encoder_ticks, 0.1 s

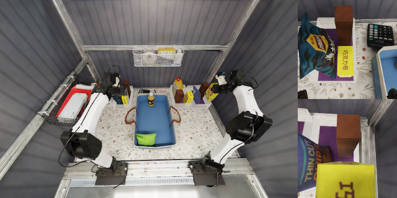R joints -23 110 110 -50 -12 -21, 485 -467 249, 66 -5 -75, 2 -100 8, 36. L joints -6 95 96 -46 -4 -2, 459 269 281, 71 -2 -71, -3 -100 0, 88. Camera -50 61 797, 63 -1 -77, -2 -100 -1
1787,3299,3298,1483,1915,1812,36,1982,3125,3141,1524,2007,2026,88

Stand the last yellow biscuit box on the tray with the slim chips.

1779,3307,3263,1533,1878,1811,28,1982,3125,3141,1524,2007,2026,89
